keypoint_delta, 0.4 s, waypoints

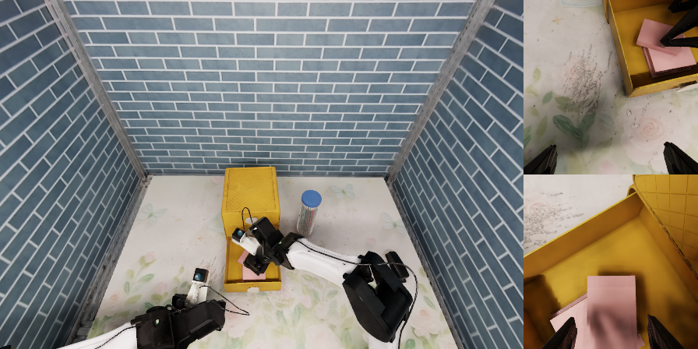R -34 820 385, -45 85 28, 49 -2 87, 61. L -162 772 229, 10 77 63, 99 0 -16, 93. Camera 888, 0 73 68, 100 0 0

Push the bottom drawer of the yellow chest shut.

R527457482494505462522510515 L535514499514491501506500506
